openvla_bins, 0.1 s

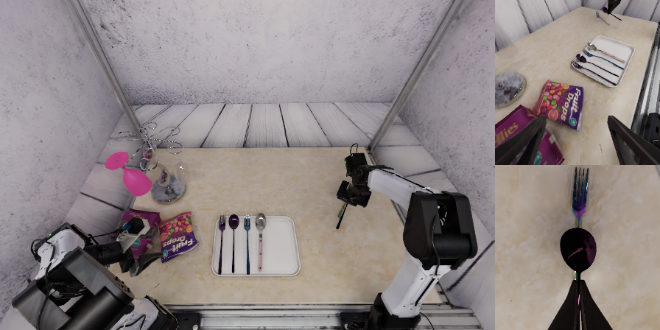R 398 142 852, 18 47 86, 84 38 -38, 4. L -289 237 658, 68 3 74, 57 61 -55, 83. Camera 800, -1 -66 -75

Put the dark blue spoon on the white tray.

122 130 126 128 126 125 0 128 128 128 128 128 128 229
